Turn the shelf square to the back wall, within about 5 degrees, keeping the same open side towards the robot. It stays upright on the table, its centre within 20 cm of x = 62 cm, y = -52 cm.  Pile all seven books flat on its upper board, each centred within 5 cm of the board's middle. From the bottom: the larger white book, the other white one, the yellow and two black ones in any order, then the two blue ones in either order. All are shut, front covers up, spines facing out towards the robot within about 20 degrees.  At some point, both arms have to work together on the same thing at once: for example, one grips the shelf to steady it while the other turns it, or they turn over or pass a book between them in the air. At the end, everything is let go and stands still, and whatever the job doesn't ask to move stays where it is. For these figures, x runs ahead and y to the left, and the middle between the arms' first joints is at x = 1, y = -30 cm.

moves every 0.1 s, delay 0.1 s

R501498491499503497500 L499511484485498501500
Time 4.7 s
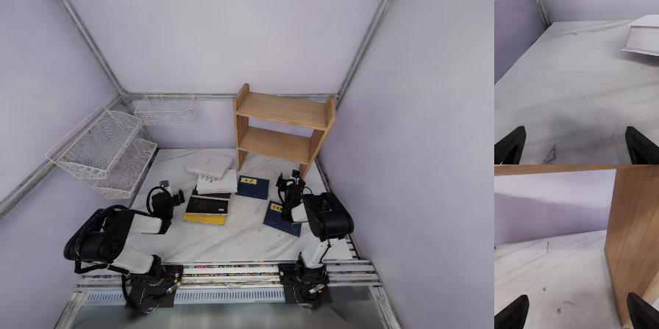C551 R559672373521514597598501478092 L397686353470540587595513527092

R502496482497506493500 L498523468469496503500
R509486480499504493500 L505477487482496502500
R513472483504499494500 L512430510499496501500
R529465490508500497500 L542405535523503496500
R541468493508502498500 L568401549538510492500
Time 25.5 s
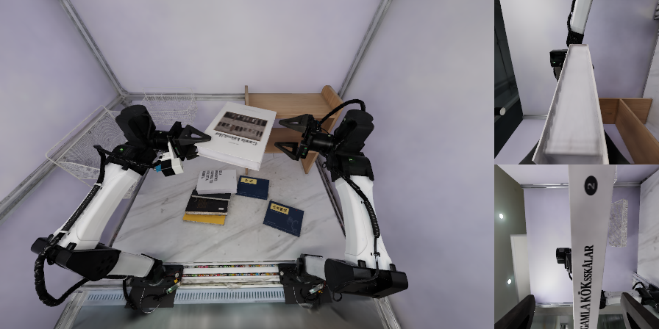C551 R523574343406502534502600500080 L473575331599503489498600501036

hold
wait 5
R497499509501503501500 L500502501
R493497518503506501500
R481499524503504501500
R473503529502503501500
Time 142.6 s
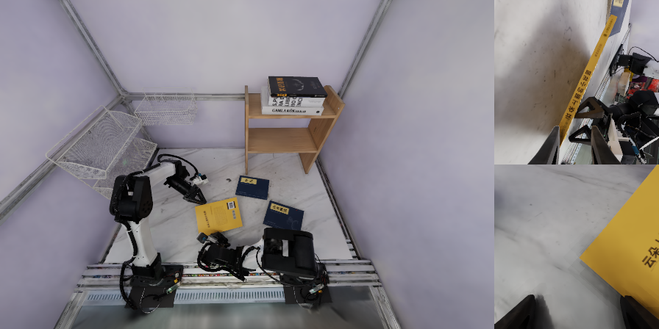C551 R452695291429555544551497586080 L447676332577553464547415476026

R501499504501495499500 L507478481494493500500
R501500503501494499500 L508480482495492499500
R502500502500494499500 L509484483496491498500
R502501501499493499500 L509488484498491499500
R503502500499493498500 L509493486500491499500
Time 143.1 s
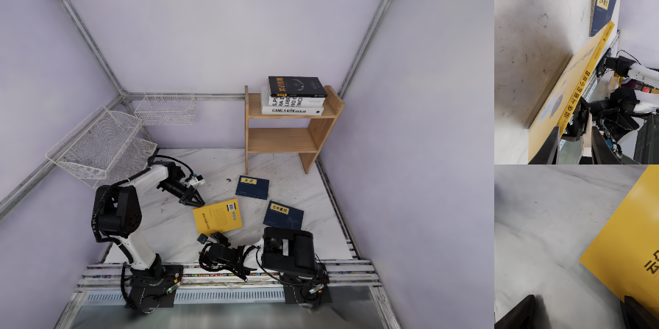C551 R452695291427554541547496588080 L449665323581550469547413485026

R504502499499492498500 L508497489503492500500
R505503498499493497500 L507501493505492500500
R506504498499493497500 L506504497507492500500
R506504497499495496500 L505506499509493501500
R507505497498496496500 L504507501511494502500
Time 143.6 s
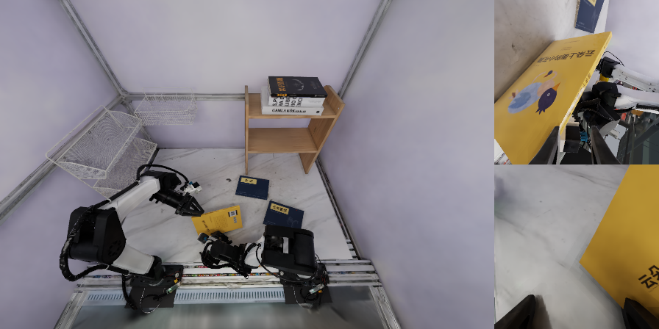C551 R452695291424554537542497591080 L452658310586544475545411498025

R507505497498497496500 L503508502512496502500
R507506496498497496500 L502509504514498502500
R507506496499497496500 L501510507514500502500
R507506495499497496500 L500510509515501502500
R507506495499497496500 L499510516515501503500
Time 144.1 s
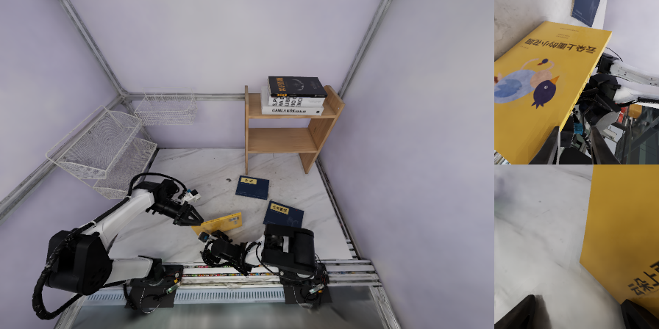C551 R453695292424554536542498591080 L454657301587543476545411500025

R506506495499497495500 L499510520515500503500
R506506494499497495500 L499510523514500502500
R505505494499497496500 L499510524514499502500
R504505494499497496500 L499510524515499502500
R503505494499497497500 L499510524515499502500
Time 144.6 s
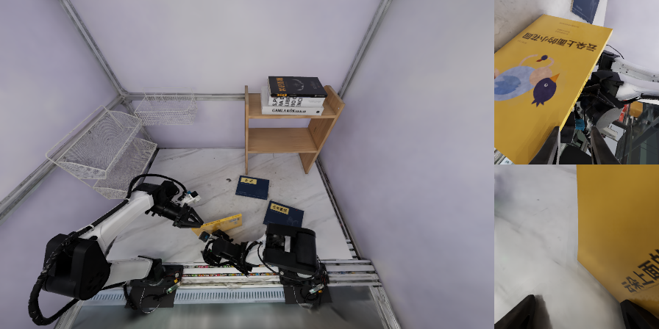C551 R454695292425555536542497591080 L454657300587544476545411500025

R502505494499498497500 L499510524515500502500
R501505494499498498500 L499509523514500502500
R501505494499498498500 L500508522514500502500
R501505495 L500508522514500501500
R501505496 L500508522514500501500
R502505497 L500508522514500501500
R502505498 L500508521514500502500
R502505498 L500508522514500501500
R502505498 L500508522514500501500
R502505498 L500508522514500501500
R502504498 L500508521514501501500
R501504498 L500508521514501501500
R501504498 L500508521514500501500
R501503498 L500508521514500501500
R501503498 L500508521514501501500
R501503499 L500508521514501501500
R501503498 L500508521514500501500
R501503498 L500508521514500501500
R501503499 L500508521514501501500
R501503499 L500508521514501501500
R501503499 L500508521514500501500
R501503499 L500508521514500501500
R501503499 L500508521514501501500
R500500500 L500500500500500500500
hold
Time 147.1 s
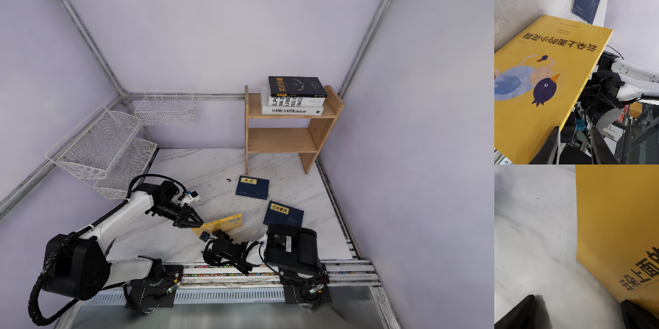C551 R454695292425555536541497591080 L454657300587544476545411500025

hold
L500501505504500499500
L501501508505500499500
L501500508505500499500
L501500507505500499500
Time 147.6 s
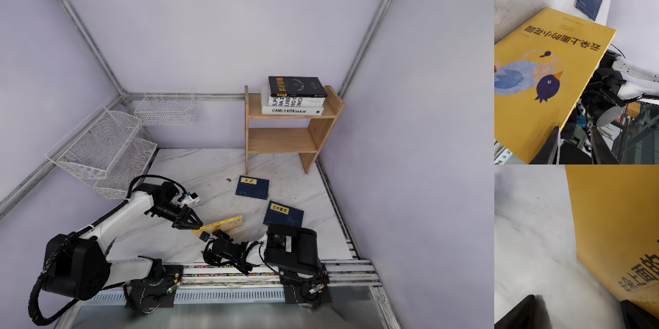C551 R454695292425555536541497591080 L453657298586544474547412503025

L500502506514505497500
L499503505523510495500
L498504503528514495500
L497506501530515495500
L497505502523511497500
L497505503516507498500
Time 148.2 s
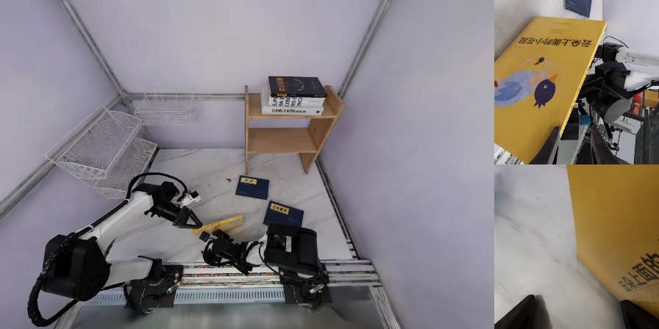C551 R454695292425555536541497591080 L453657298586545474540411480025

L497504507508504500500
L496504510504501501500
L496504511
L497504512502499502500
L497504511503500502500
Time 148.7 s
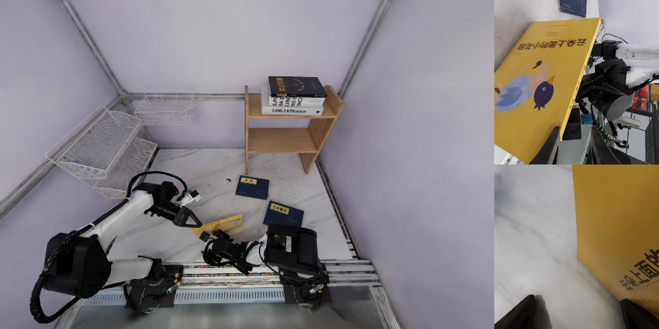C551 R454695292425555536541497591080 L453657299586544474538411475025

L497504510504500502500
L498504509504500502500
L498504508504501502500
L498504508505501502500
L498504508505501502500
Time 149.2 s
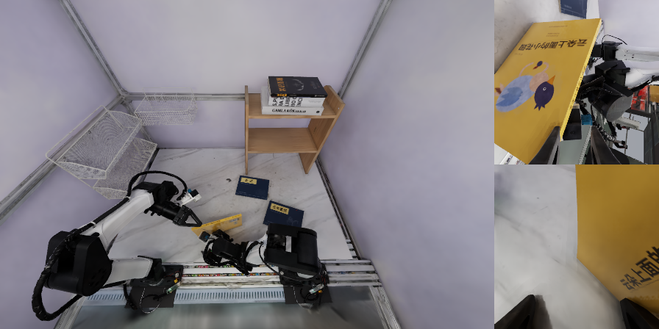C551 R454695292425555536541497591080 L453657299586544474538411476025

L498504507504501502500
L498504506504501502500
L498504505504501502500
L498504504503501501500
L498504504503501501500
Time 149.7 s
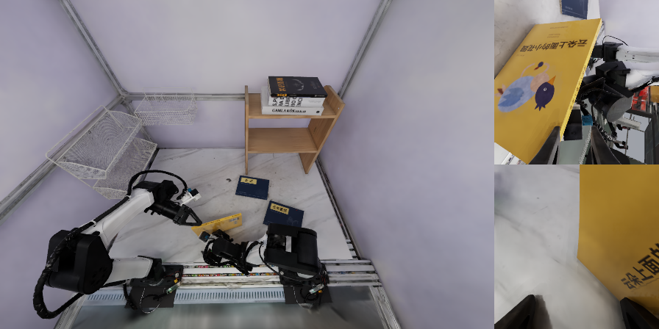C551 R454695292425555536541497591080 L452657300586544474538411475025

L499504504503501501500
L499504503503501501500
L499504502503501502500
L499504503503501502500
L499504503503501502500
L499504503503501502500
L499504503503501502500
L499504503503501502500
R508505496500499497500 L499504503503501502500
R515509492499499493500 L499504503503501501500
R540520478497491481500 L499504503503501502500
R563530467495483468500 L499504502503501502500
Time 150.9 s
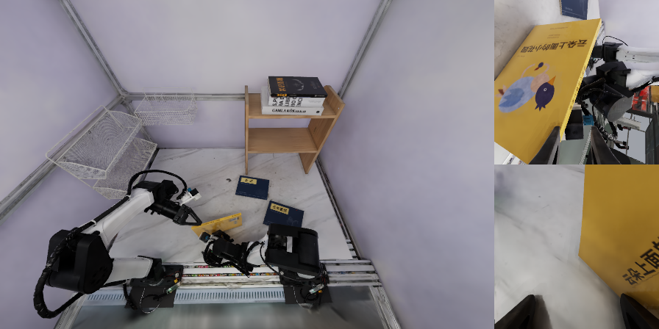C551 R455695291425557535540496592080 L452657301586544475538411475025

R591523460490472458500 L499504503503501502500
R611515458487464452500 L499504503503501502500
R610492466485462457500 L499504503503501502500
R500500500500500500500 L499504503503501502500
R500500500500500500500 L499504502503501502500
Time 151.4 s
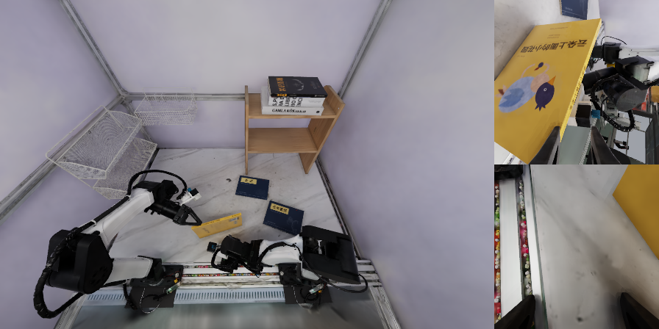C551 R474696281439579513514495599080 L452657301586544475538411475025

R479498502501505509500 L499504503503501502500
R487495508501505506500 L499504503503501502500
R491502509501506504500 L499504502503501502500
R491502509501506504500 L499504503503501502500
R493502509501506503500 L499504503503501502500
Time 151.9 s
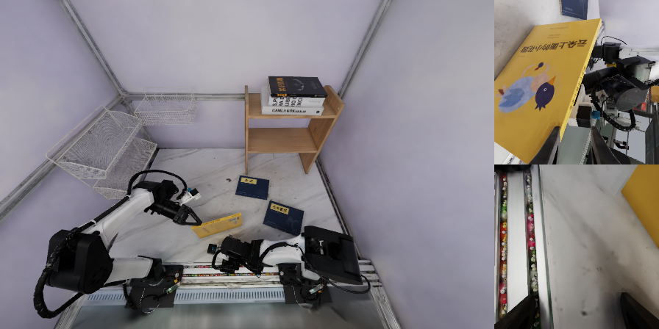C551 R472696279437577511512495599080 L452657301586544475538411475025

R497502509500506501500 L499504503503501502500
R498502508500506501500 L499504503503501502500
R499502509500506500500 L499504502503501502500
R502502508500506499500 L499504503503501502500
R505501508500506498500 L499504503503501501500
R510498507499505497500 L499504503503501502500
R514495506499505495500 L499504503503501502500
R521488506499504494500 L499504503503501502500
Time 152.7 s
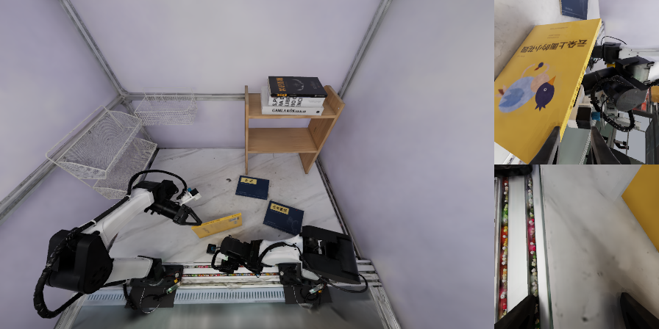C551 R472696279437577511511495599080 L452657301586544475538411475025

R523481505498503494500 L499504503503501502500
R525470505498499495500 L499504503503501502500
R523459507498496497500 L499504503503501502500
R520443514499489498500 L499504503503501502500
R513428521499484501500 L499504503503501502500
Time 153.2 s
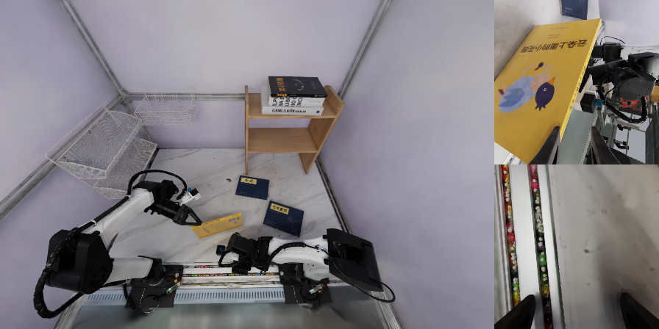C551 R488695277455589503506499600080 L452657301586544475538411475025

R509417530501481504500 L499504502503501502500
R512416532502479504500 L499504503503501502500
R512419535504479504500 L499504503503501502500
R511421539506480504500 L499504503503501502500
R496437550508484505500 L499504502503501502500
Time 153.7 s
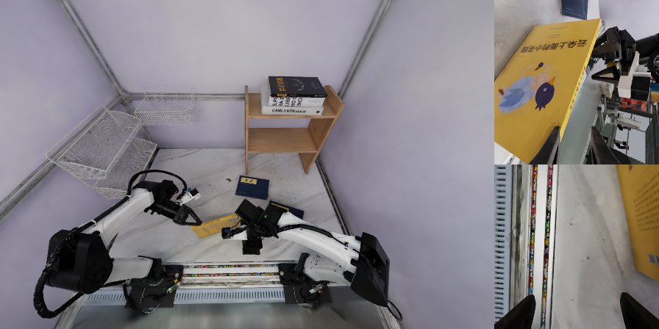C551 R497669288462592489487506599080 L452657301586544475538411475025

R484452559510488506500 L499504503503501501500
R471470562511493507500 L499504503503501502500
R463480564513497509500 L499504502503501502500
R462492551514500511500 L499504502503501502500
R460501546516503514500 L499505500
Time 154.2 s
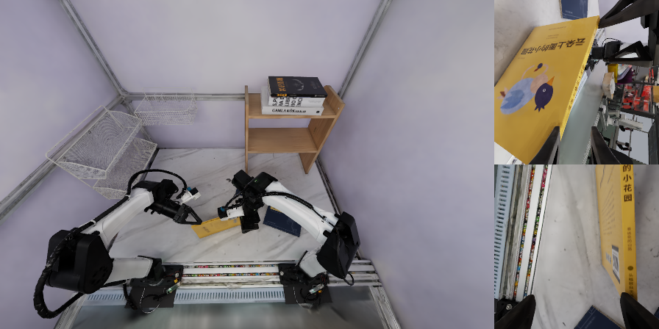C551 R494660303469593481474511596080 L452657302586545476538412473025

R462508538516504514500 L499505497
R461514535516505514500 L499505496
R465514531515505512500 L499505495498501502500
R470511530514505510500 L499505495497501502500
R474499530514505510500 L499504494497501502500
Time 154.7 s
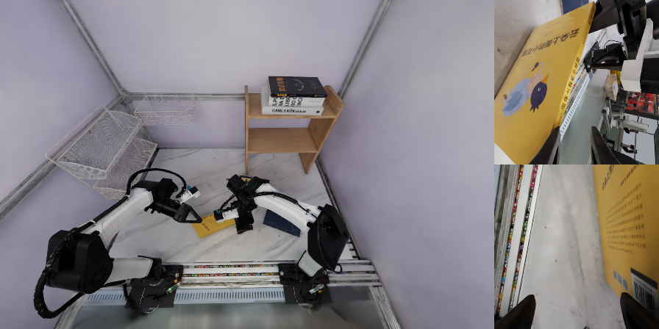C551 R489670304468593480472511595080 L452657303586546478539413470025

R477490530513506510500 L500503494496501501500
R479485529513506510500 L502497496497500498500
R481484527512506510500 L505487501499498494500
R481484527512505510500 L506484501499498492500
R481484526512505510500 L506484501499498493500
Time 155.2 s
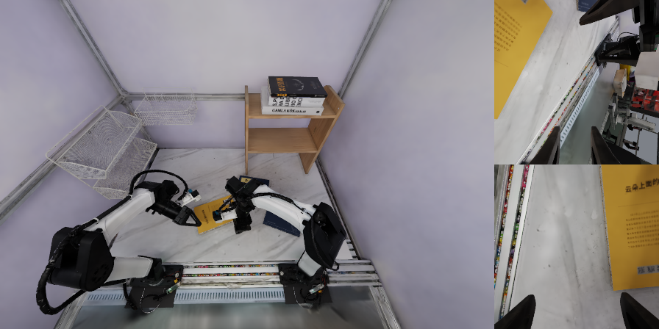C551 R487673305468593482472509596080 L450662301581552474545416471025

R482485524511505510500 L506485502500498493500
R484485522510504509500 L505486503501498493500
R486485517509502508500 L504489503501498494500
R489487512507501507500 L503492502501499496500
R493489507505500505500 L502496502
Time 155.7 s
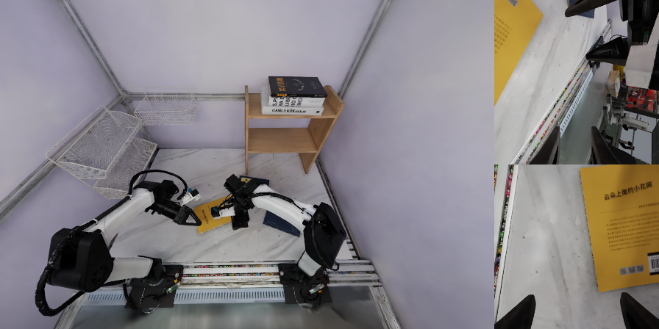C551 R484672310463592490476501597080 L451659301584548475541413472025

R497494504502500503500 L500498502
R499498501 L499500501
hold
hold
hold
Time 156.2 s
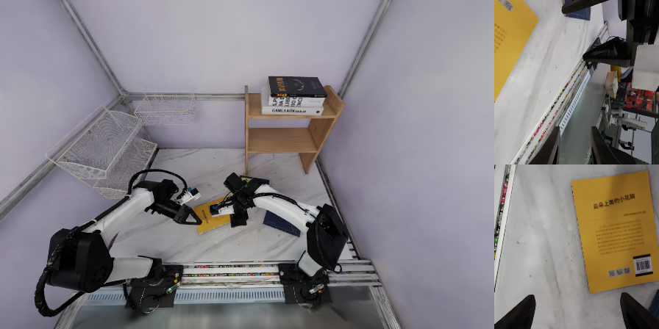C551 R483669311460591493476497597080 L452658302585546475539413472025

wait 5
R500501498
R498500511504508499511 L496508508501502502500
R495500524508516499511 L491514516502505503500
R486504541517537501506 L486523534499505505500
R478507552524555503500 L482530547496505506500
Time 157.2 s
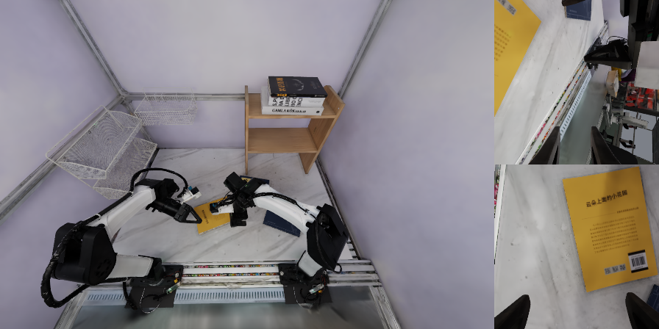C551 R482669315460592499484494599090 L451660305585547474539413471025

R472512544526564510500 L480532554492504507500
R470511534527568517500 L480532554490503507500
R473508521526565526500 L480532555491502506500
R475502513525561532500 L481532556492502505500
R482499504523555538500 L484536548496501504500
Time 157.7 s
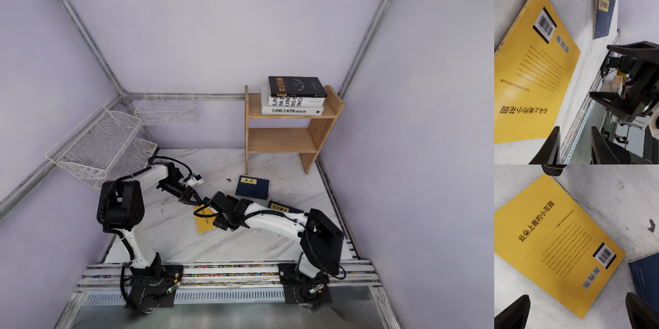C551 R471676321467581548547470583090 L445672331582549469543413477025

R486495499522551542500 L487539539499501503500
R493490492521546546500 L491539522499501503500
R496485487520542550500 L493540516
R500488481517533546500 L494535508498500502500
R502492477514525542500 L494530504497500502500
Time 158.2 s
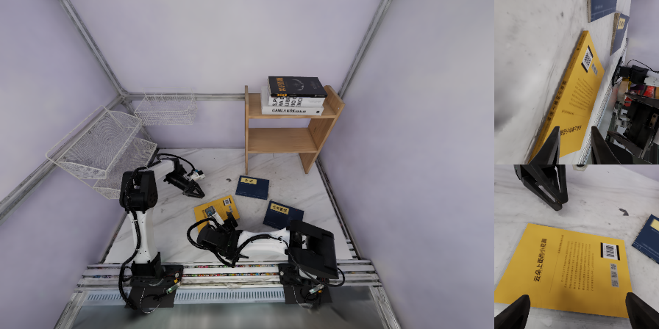C551 R465677313469554578588486545090 L442685345582549469544413478025

R500507481509514527500 L494520501497500502500
R498520486506505513500 L495513499497500502500
R499531495504501503500 L496509499498501502500
R503536499503500498500 L496508498498501502500
R508535501503501495500 L496508498498501502500
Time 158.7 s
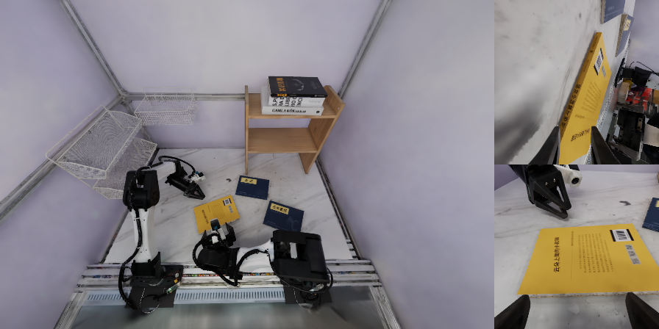C551 R464684306466543584593503537090 L441689346582549469544413480025

R512532501503501492500 L496509497497501502500
R510521501503501494500 L497508497497501502500
R508512501503501496500 L498506498
R506506501503501499500 L499502498
R506505501503501499500
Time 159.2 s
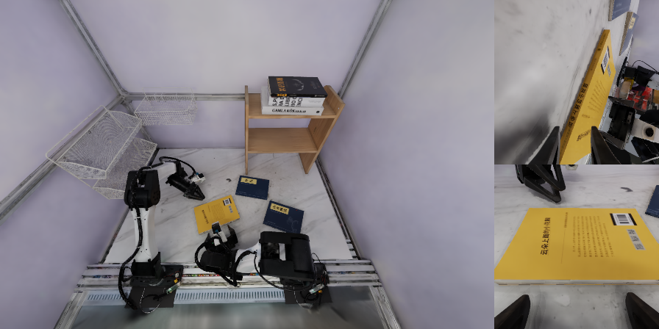C551 R466692305468545583593496538090 L440691346581549468545413481025

R506505501503502499500
R506505501503502499500
R505505501503502499500
R505502502503502499500
R503499502
